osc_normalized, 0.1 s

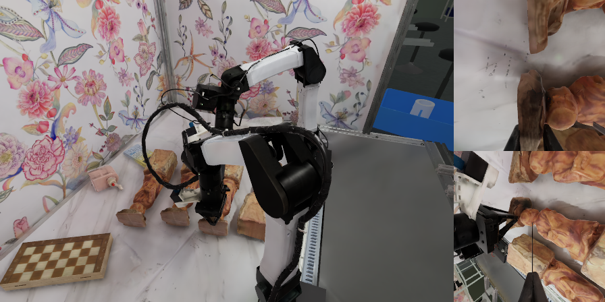R 250 -3 173, -12 61 -79, 21 -76 -62, 2. L 221 145 73, -1 -1 -100, 12 -99 1, 24. Camera 11 595 675, 28 -75 -59, -94 -34 -1

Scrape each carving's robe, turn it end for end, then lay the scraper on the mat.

[-0.009, -0.066, 0.006, 0.016, 0.004, -0.043, 1.00, 0.000, 0.000, 0.000, 0.000, 0.000, 0.000, 1.00]
